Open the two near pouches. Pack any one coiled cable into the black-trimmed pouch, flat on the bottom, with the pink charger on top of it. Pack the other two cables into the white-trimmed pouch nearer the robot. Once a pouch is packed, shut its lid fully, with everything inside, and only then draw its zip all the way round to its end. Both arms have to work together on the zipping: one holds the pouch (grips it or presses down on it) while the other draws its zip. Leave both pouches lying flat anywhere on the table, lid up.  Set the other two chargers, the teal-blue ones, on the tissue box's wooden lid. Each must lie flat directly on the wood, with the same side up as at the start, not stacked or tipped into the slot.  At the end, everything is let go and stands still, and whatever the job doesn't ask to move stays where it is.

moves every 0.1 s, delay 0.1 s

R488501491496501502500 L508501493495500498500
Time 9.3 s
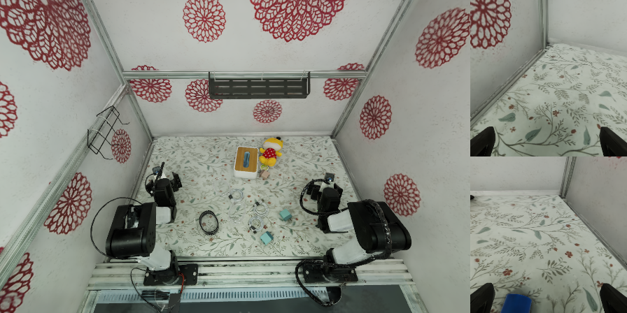C550 R607697374533527591594489469093 L416693379460530586591500542093

R476501481493503504500 L517501486490500495500
R469500474491505506500 L523500481487500494500
R469504469489507507493 L524501478484499493500
R476514465484510507493 L522507477481498492500
R477516465483512507500 L521510476480497492500
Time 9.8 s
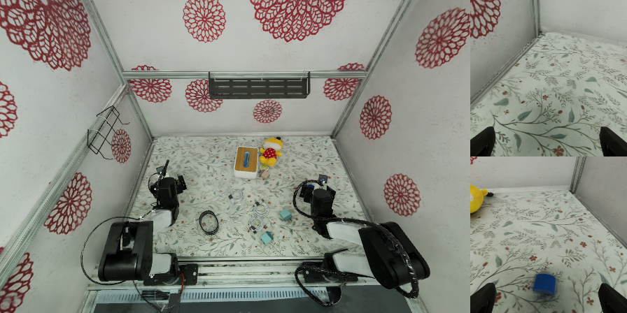C550 R593695366529536589596493471087 L426691374465543583592499539093

R478511466484512506500 L521511474479496493500
R478508465485513506500 L520511472479496493500
R481508464485513505500 L519508472479496493500
R481506463486514505494 L519506471480496493500
R482505462487514504494 L520504470480496493500
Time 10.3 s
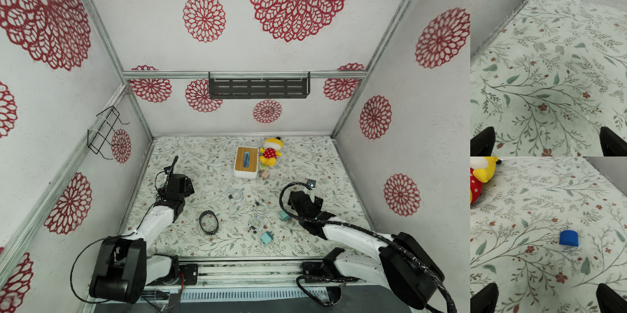C550 R577697356529554579595497468084 L436693366471564571592499538093

R482505462487513503500 L520504470481496494500
R483504462488513503500 L519503469481496494500
R483502463488513503500 L520503470481496494500
R482500465489513503500 L520503470481497493500
R480500465488512504493 L522505470480497493500
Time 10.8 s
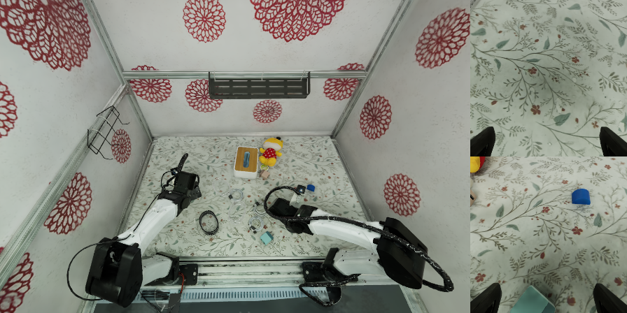C550 R564698344530567567592498460081 L446693358477580556592499539093

R479501464488511504493 L522506469479497493500
R478501463488510504500 L523505469480497493500
R477501463487510504500 L523503469480497493500
R477500464487510504500 L523502468480498493500
R477500465487510504500 L523501469480498493500
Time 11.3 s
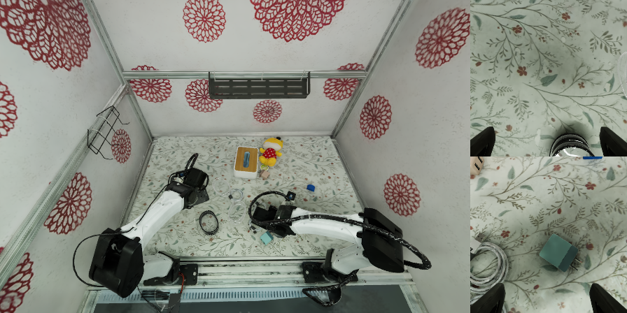C550 R549699333528579555588502453075 L456694349485592537592499539093

R477501464486509504493 L524502468479498493495
R478502465485509504493 L524502468479498493495
R481502468485508503500 L522501469480498494500
R488508474489506500500 L520501470479498494500
R494513479493504497500 L518501473479498494500
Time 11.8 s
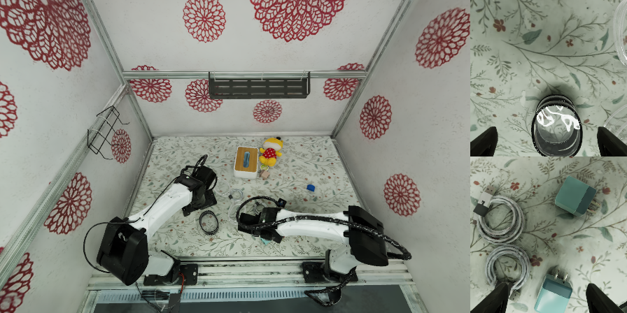C550 R537701322522589540584503446068 L466695341495598517592498540089

R499515483496503496500 L515501475480498494500
R501509489498502496500 L509500480485499496500
R503503494500502497500 L506502482490499498500
R505500497500501496500 L505503486493499500500
R506500497500501496500 L504505487495499501500
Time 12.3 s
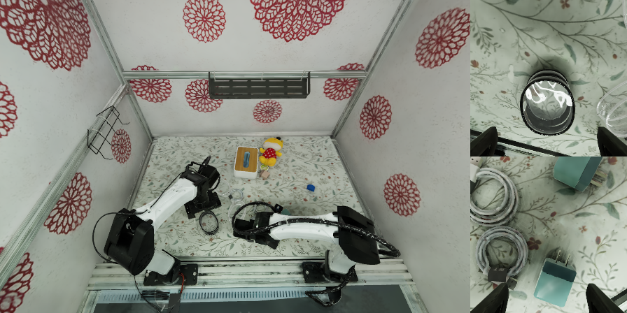C550 R535704319523590536583501444068 L471696337502600504591497540089

R507500497500500496500 L503508488495499502500
R506499497500500496500 L501509488496499502500
R507499497500500496500 L501510489496499502500
R507499497500500495500 L501510490496499502500
R507499497500500495500 L500507492496499502500
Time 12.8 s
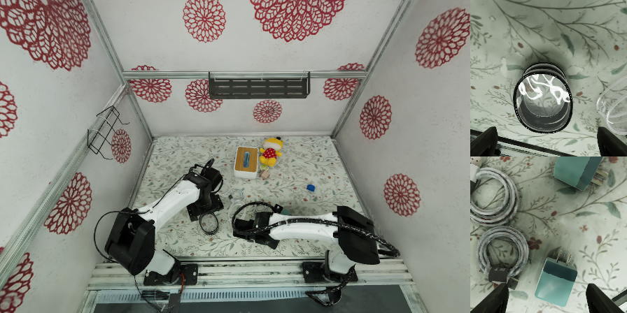C550 R535705319523590536583502444068 L473698335502600502591497540089

R507499497500500495500 L498505492496499502500
R507499497500500495500 L497504492496499502500
R507499497500500495500 L496504492496499502500
R507499498500500496500 L496503492496499502500
R506498499500500497500 L496503492496499503500
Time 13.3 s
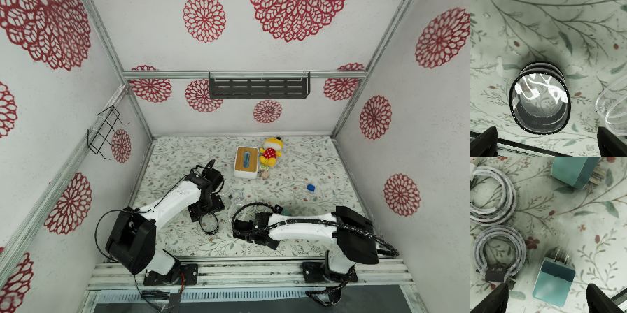C550 R535705318525590536583499444068 L474699335503600502591497541089

R504498500 L496503492497499503500
R503498500 L495503492497499503500
R502498500 L495503492497499503500
R502498501 L495502493496499503500
R502498501 L495502493497500503500
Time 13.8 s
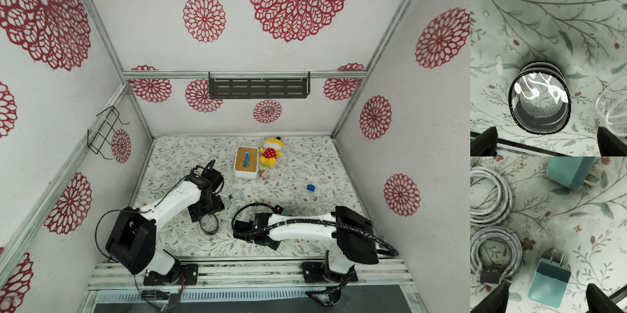C550 R536705318526590536583498444068 L474699335503600502591497541089

R501498501 L495502493497500503500
R501498501 L495502493497500503500
R501498501 L495502493497500503500
R501498501 L495502493497500503500
R501498501 L495502493497500503500
R501498501 L496502494497500502500
R500498501 L496501496498499502500
R500498501 L497501497
R499498501 L498501498
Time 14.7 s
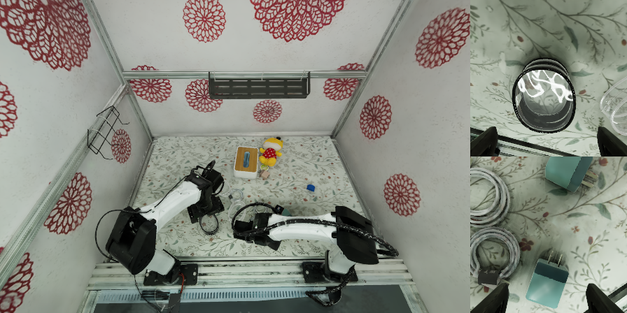C550 R537705318527590535583497444068 L473699333501600500591499541089

R499498501 L498501499
R499498501
R499498501
R499499501
R499499501
R492507497502499502500 L502511502501500500500
R485516493502497504500 L505521504502501499500
R485524495502497504500 L505527504
R491530499502499503500 L506525506503500498500
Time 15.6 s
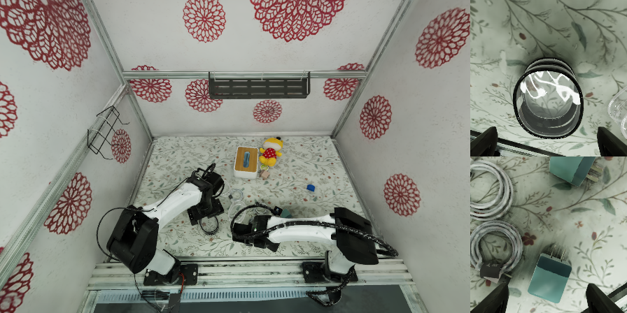C550 R533707316523590537585500447068 L473705331499600498591502541089

R502531501501501500500 L504521504503500499500
R507530500501501497500 L502519502501500500500
R505521500 L502513502
R503514501 L503506504
R501508501501500500464 L503501506503500498478
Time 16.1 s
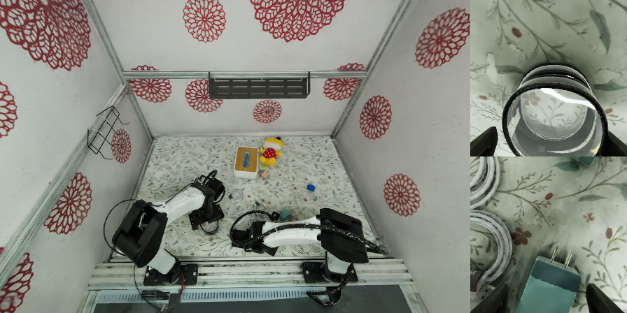C550 R535715315526589537584498446068 L472712330498600496591503541089

R502506501501500500464 L503500505503500498478
R503506501501500500481 L503500504502500499489
R504506500500500500486 L502500504
R504506500500500499487 L502500504
R504506500500500500487 L502499504
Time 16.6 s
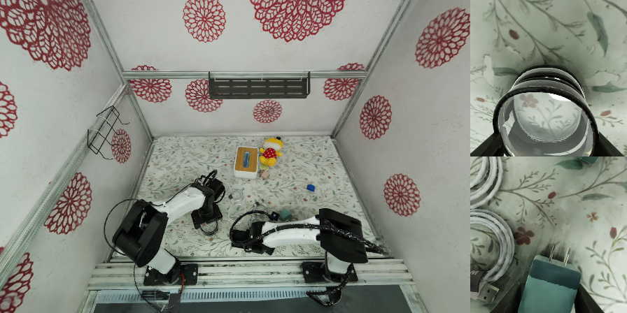C550 R534715316525589538584499446045 L473712331498600497591503541072

R504506500 L502499504502500499506
R504506500 L502499504
R504506500 L502496504503504498500
R504506500 L501494505504509498500
R510499498499500496490 L486494505503515498500
R517493497498500493490 L471494505502521498500
R517493497498500493490 L473494505502517498500
R510479501500498496490 L473495504502519499500
R501466506501496500490 L474495504502521499500
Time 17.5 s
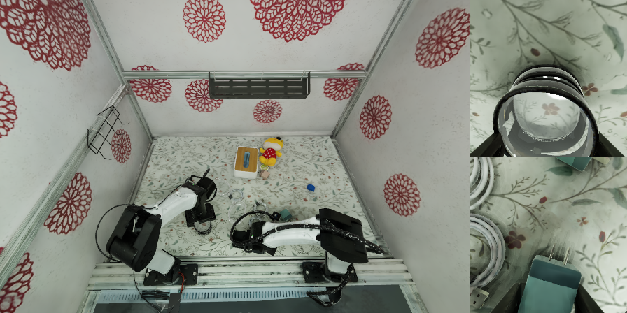C550 R537714315530588537584494446045 L465711331499600498597502526072

R495459509502495502490 L473496504501520499500
R490458520503494504490 L470495505502519499500
R493464529502493502490 L471496505502520499500
R496469534502493501490 L471496504502519499500
R497476539501492500490 L474496504502517499500
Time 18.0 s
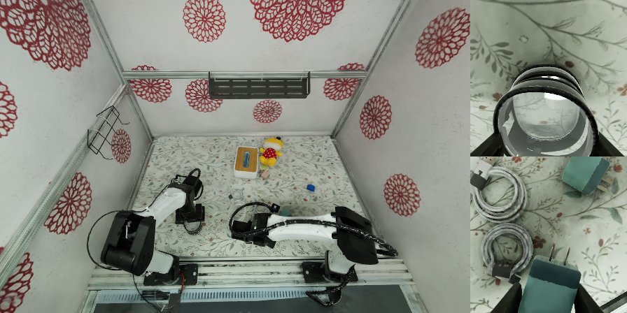C550 R533702322523589540587500450045 L453711332499600497600501508072

R496482542501491499490 L477496504502514499500
R496486545501490498490 L478496504502512499500
R494487548500489499490 L486496504502509499522
R492489549499489499490 L493496503503507499522
R492490546499489500490 L499496503503505499513
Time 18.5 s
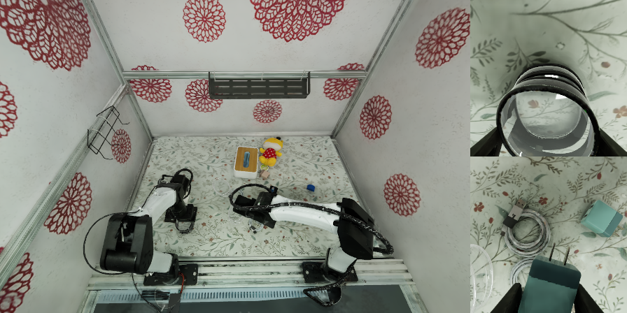C550 R533696338521589540590498456045 L446711333499600497600501497092

R492490545499489500490 L499494499501503499500
R492489544499489500490 L498493495498502499500
R491489545498489501490 L498492491497501499500
R493490545498489500490 L499482495
R494490545497489500490 L501471500
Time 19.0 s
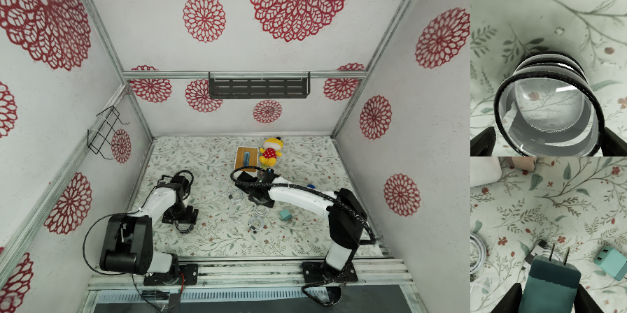C550 R533692355520589541593496464045 L445711329499600492600501495092

R495491542497489500490 L501465504503500499500
R494492542497489500490 L502464510505499499500
R493494543497489500490 L503468511505498499500
R492495544498490501490 L503470513505497499500
R492498544497490501490 L517476514505500498500
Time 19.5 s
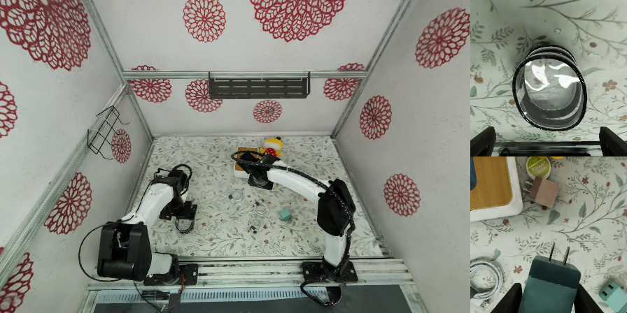C550 R532689373517590540596494473045 L445700332499600495600501497092

R492500544497490501490 L531482514504505498500
R491501543497490501490 L541487513503507498500
R489504543498490501490 L543491513502507498500
R488505543499491501490 L543493514503506498500
R487506545500491502490 L544493514503506497500
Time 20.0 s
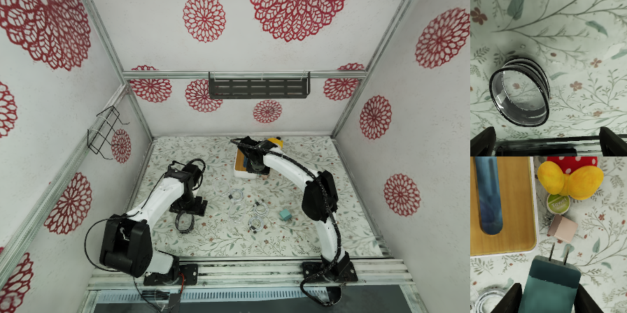C550 R529689390514591540598493481045 L459696335498600496599502485092

R490505534500493502490 L533494512503503497500
R493507530500494503490 L535494512503504497500
R493509528501495503490 L540494512502505497500
R491510531502496503490 L545494512501507497500
R491511523501497503490 L548494512501508497500
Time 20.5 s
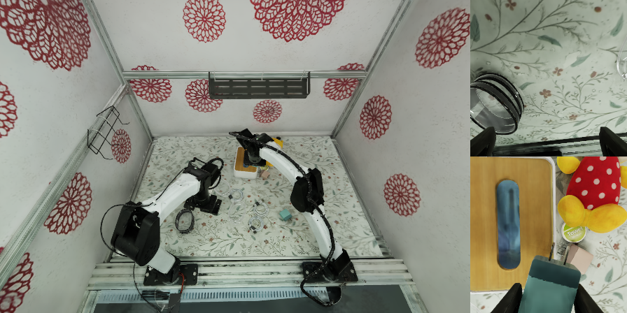C550 R526691402511590542599495486045 L474696338497600497597502474092

R492510512500498503490 L546494510501508497500
R493507504499498503490 L546494509500508498500
R493503504500498504490 L546495511501508497500
R493503505501498504490 L544496512502507496500
R494502505501498504490 L540496512503506495500
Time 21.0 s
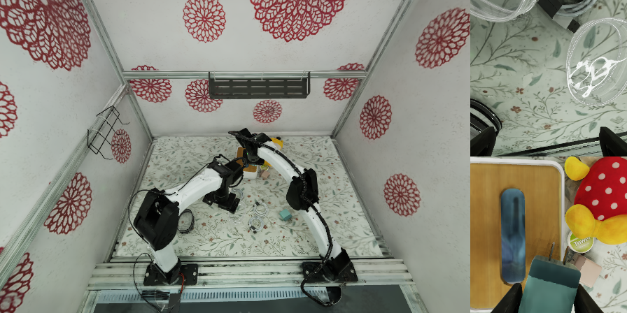C550 R525694404511591541599494487045 L491696341496600497592503462092

R494502505501498504490 L535495512503505495500
R494499507502499504490 L527495510502503495500
R494497507502499504490 L523499509501502496496
R494497507502499504490 L520502506501502496500
R494497508502499504490 L520504505501502496500
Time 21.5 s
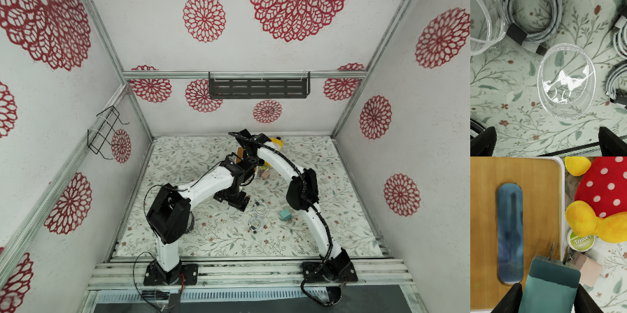C550 R526695403511591540599494487045 L499697344497600499590502457089

R494497508502499504490 L519503505501501496500
R494497508502499504490 L518502507501501496500
R495500507502499504490 L518501508501501496500
R495501506502499504490 L516499507501501495500
R495501506502499503490 L513499504501500496500
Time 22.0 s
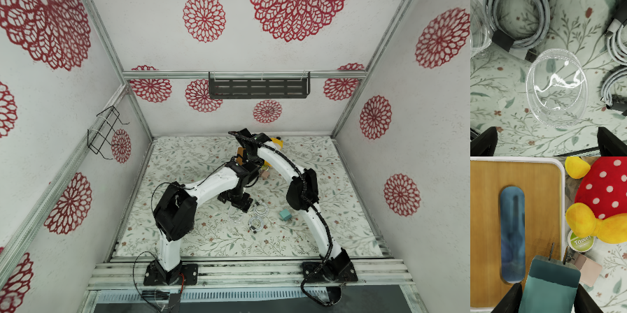C550 R526695403511591540599494487045 L502700344496600498590503455089

R494498507502499504490 L510500501501500496500
R494495508503499504490 L509499501501500496500
R494495509503499504490 L508499502501500496500
R494495508503499504490 L507499502500500496500
R494495509503499504490 L507499502500500496500
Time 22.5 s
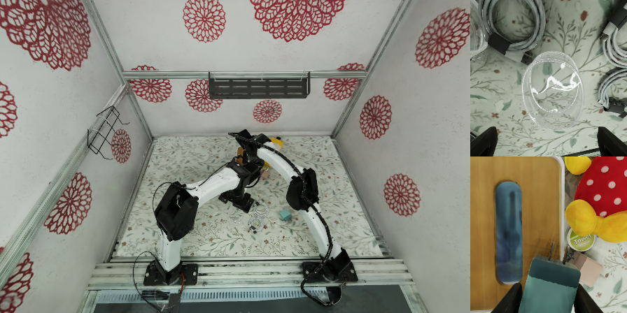C550 R526695403511591540599494487044 L503700344497600499589502455089

R495496508503499504490 L506499502500500496500
R494495508503499504490 L506499502500500497500
R494496508503499504490 L506499502500500497500
R494496508503499504490 L506499502500500497500
R495496508503499504490 L506499502500500497500
R495496508503499504490 L506499502500500497500
R495496508503499504490 L506499502500500497500
R495496508503499504490 L505499502
R495496508503499504490 L504499502
R494496507502499504490 L503499502
R495497504501499503490 L502499502
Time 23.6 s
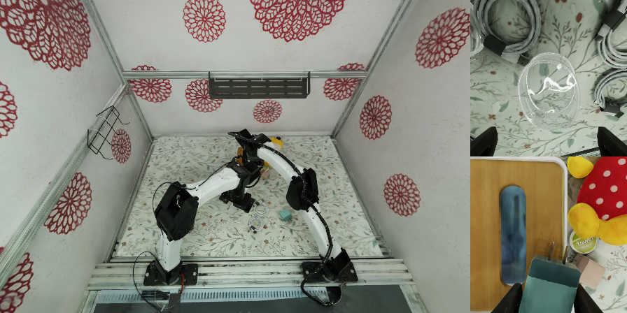C550 R525695404509591541599496487044 L504700344498600498590501455089

R497498503 L502499502
R497497503 L502499502
R498497503 L502499502
R498497503 L502499502
R498498503 L502499502
R498498503 L502499502
R498497503 L502499502
R498497503 L501499501
R498497503
R498498503
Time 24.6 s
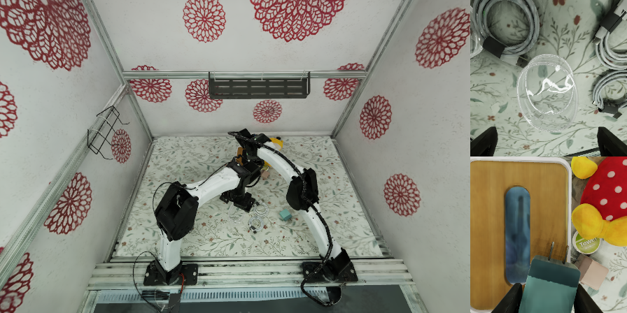C550 R524695404508591541599496488044 L504700344499600498590500455089

R498498503
R499499502
hold
R500501502
hold
R494498508503492503490 L504511502502503499500
R488494515506484505490 L507523504503506497500
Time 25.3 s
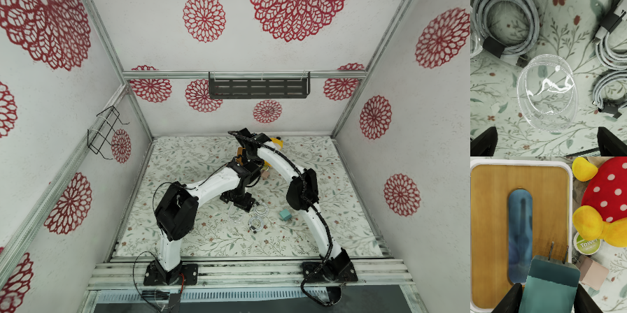C550 R523694405507590542599498489044 L505700344500600499589500455089

R494503510505479503490 L505530503502505498500
R503503503504477502490 L502533500501505500500
R503492502505483502490 L499530497500503501500
R499487505505489503490 L496527494499503502500
R495487508505494503517 L496519494499502502500
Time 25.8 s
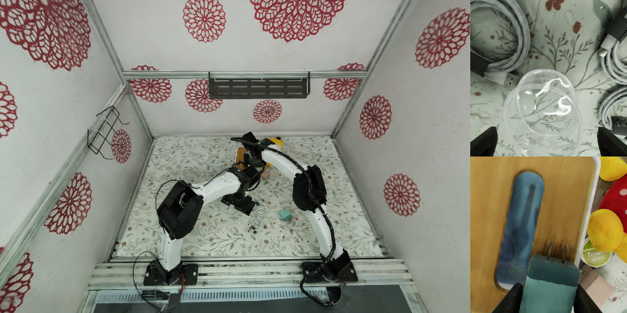C550 R525700405498591542599498510043 L505710345501600500588499452089

R496489504504496503517 L497512496
R498491502502498502513 L498507497
R499491501 L497506496
R499489501 L497506495
R500489501 L496506495
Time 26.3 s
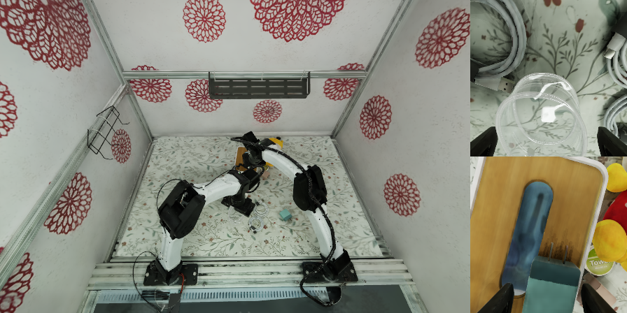C550 R524700406496590543599498513059 L506711345501600500588499452089

R501490495499500500500 L496506495498501502478
R503490488497500499500 L496506495498501502478
R504476485497500499500 L496506495498501502488
R506461484499501499500 L495506495498501502500
R505457488 L495506495498501502500
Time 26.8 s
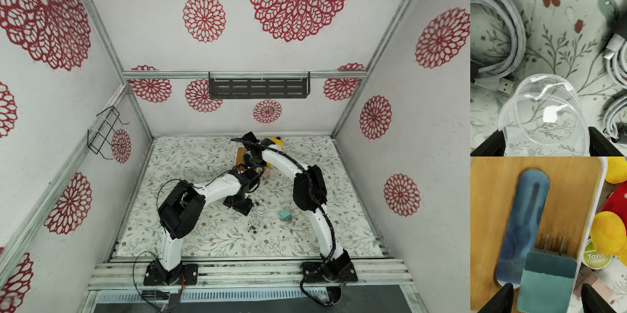C550 R525700403499592539599496513059 L506711345502600500588499452072

R496449491503500505500 L497502497499498501500
R488447493505500510500 L498498498500496500506
R485453494504499511500 L498497498501495500500
R494464479501500510493 L496496492501489500500
R503473465498500510493 L495495485500485500500
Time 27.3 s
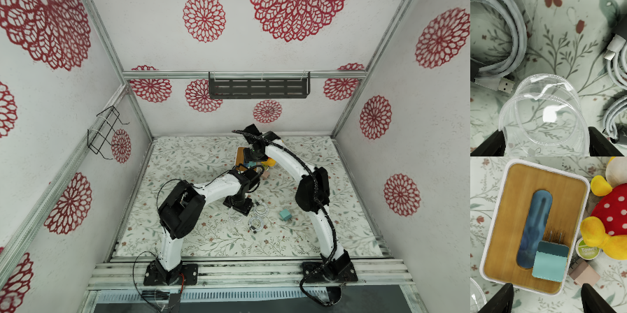C550 R523686403492590543599503513057 L506711345502600501589499455072

R510479457496501509495 L494494481500483499500
R506483459496501510494 L493493476500479499500
R501488463497501511495 L492492474500475499500
R499498462496501511493 L498490473500475496500
R498503461495501512495 L505489474499476493500
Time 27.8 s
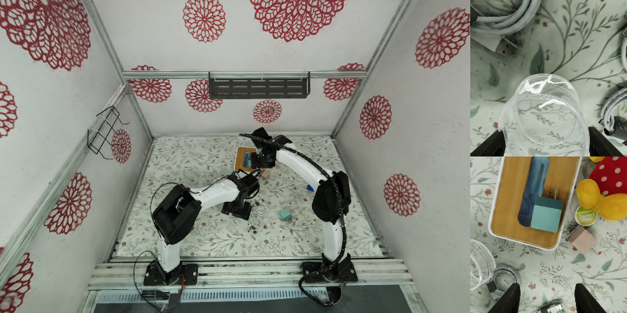C550 R529683386486592536599510511046 L504711336501600499597499476072

R495503462495501512492 L507486481499481486500
R493502464496501513494 L506485487498486481500
R490504464496501513492 L503483493499492476500
R489506463495501513495 L502481500499495473500
R488507463495501512492 L501482503500497471500
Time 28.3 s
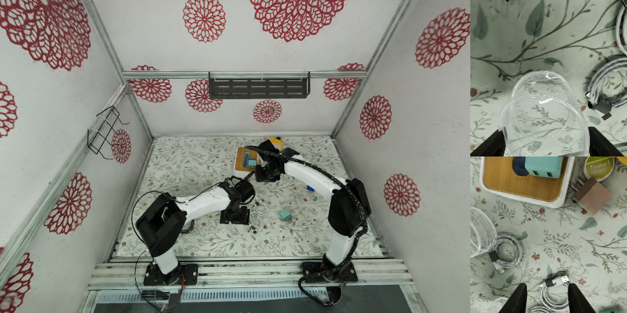C550 R530689370478593528597521509034 L504707329520598497598480492072

R488508464494501512494 L502482503500500470500
R484508464494501512492 L503483501501503470500
R480507465494502512495 L504482501502504469500
R476507466494502512492 L504481502503505468500
R475507466494502512494 L504480503504505468500
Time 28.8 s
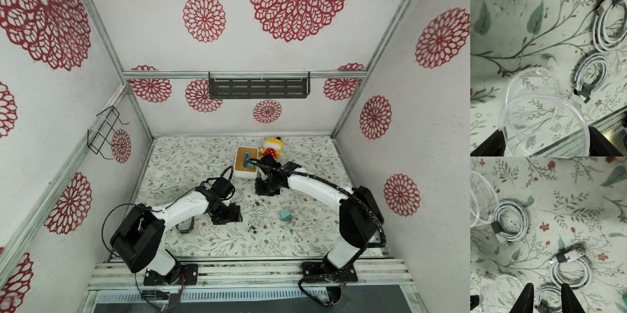C550 R527695356469593520595530506022 L500704329550587496587450496072

R472508468493502512492 L504480504505505467500
R469508469493502511495 L503480503505505467500
R466509470492502511493 L502484502505505467500
R466512470491502511495 L501487502504506468500
R468513470491502510494 L495496500503503473500
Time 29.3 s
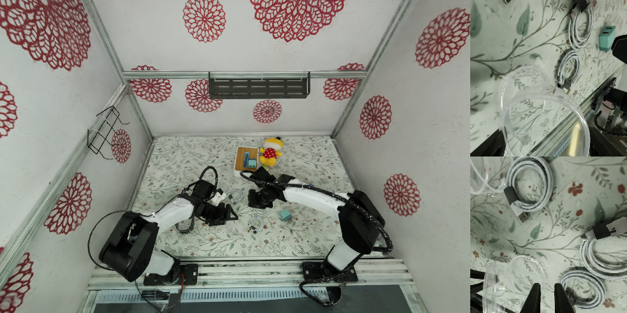C550 R516700344460591512591540503010 L497703330576565496565424498072

R471514472491502509500 L490503500501500479500
R478512480493502506500 L492503498501500486500
R482513483494502505500 L499497498502502490500
R485514486495502504500 L502496497502502494500
R488514486495502503500 L502496497501502496500
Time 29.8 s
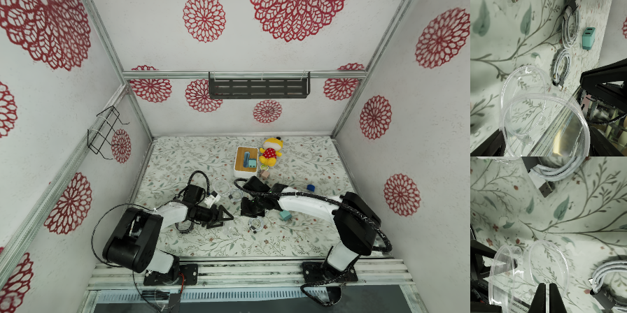C550 R508703336453588508588547499003 L495705330585553496553415500072

R491515486495501501496 L502497497501502496500
R494515488495501500500 L502497497501501496500
R496514488495500500500 L501497497501501496500
R498515488495500499500 L501497497501501497500
R498514488496500499500 L501497497501501497500
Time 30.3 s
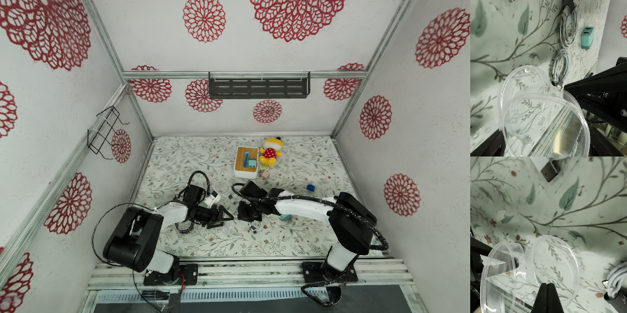C550 R506706333452588506588548497000 L495705330585553496553415500072

R498512489496500499500 L501497497500501497500
R501512490496500499500 L501497497500501497500
R504511491497500498500 L501497497501501497500
R504510492497500498500 L501497497501501497500
R503508493497500498500 L501497497501501497500
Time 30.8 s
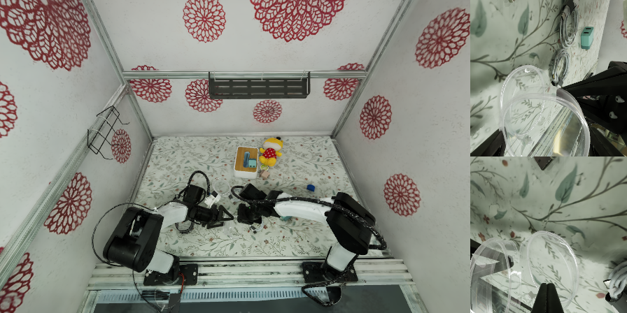C550 R506708332453588504588547496000 L495705330585553496553415500072

R502507494 L501497497500501497500
R502507494 L501497497500501497500
R502507494 L501497497501501497500
R502507494 L501497498
R502507494 L501497498
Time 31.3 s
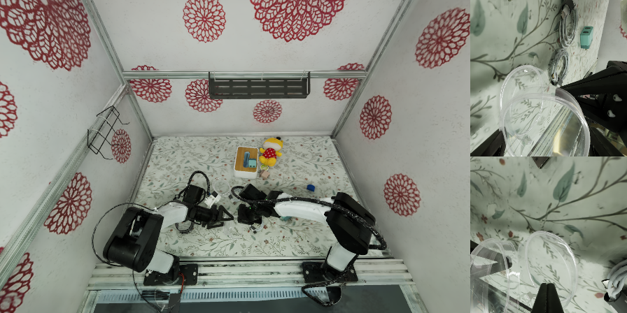C550 R506708331453588504588547496000 L495705330585552496552415500072

R502507494 L501497498
R501505495 L501497498
R500503497 L501497498
L500497499
L500497499
